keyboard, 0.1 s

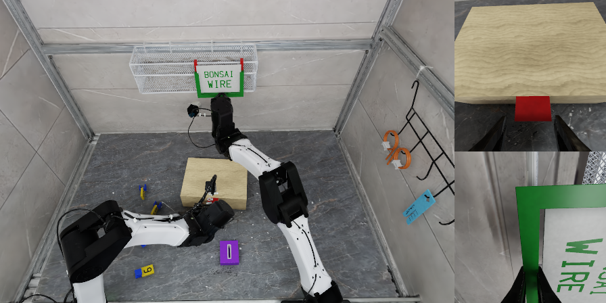R -27 595 776, -1 -1 100, -2 -100 -1, 15. L -63 817 447, 4 64 77, 100 2 -7, 55. Camera 885, -1 76 65, 100 1 0

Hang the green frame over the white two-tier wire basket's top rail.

R> x15
